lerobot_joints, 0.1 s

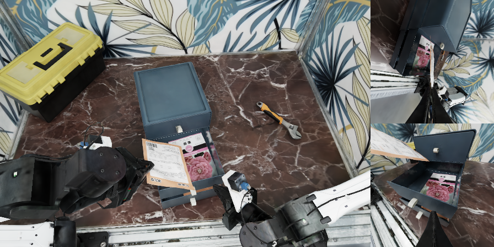R joints 106 37 12 -17 62 43, 95 -99 126, 74 57 -34, 58 -81 -9, 0. L joints -81 50 58 -51 -24 -112, 112 67 260, 49 -58 -64, 43 -48 77, 2. Camera -121 1 777, 55 -4 -83, -7 -100 0
{"right_j1.pos": 105.6, "right_j2.pos": 37.2, "right_j3.pos": 11.9, "right_j4.pos": -17.0, "right_j5.pos": 62.2, "right_j6.pos": 42.8, "right_grip.pos": 0, "left_j1.pos": -80.5, "left_j2.pos": 50.5, "left_j3.pos": 58.1, "left_j4.pos": -51.5, "left_j5.pos": -23.8, "left_j6.pos": -111.7, "left_grip.pos": 3}

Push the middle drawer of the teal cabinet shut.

{"right_j1.pos": 90.8, "right_j2.pos": 39.0, "right_j3.pos": 6.6, "right_j4.pos": 10.2, "right_j5.pos": 47.6, "right_j6.pos": 19.5, "right_grip.pos": 0, "left_j1.pos": -80.5, "left_j2.pos": 50.5, "left_j3.pos": 58.1, "left_j4.pos": -51.5, "left_j5.pos": -23.7, "left_j6.pos": -111.7, "left_grip.pos": 0}
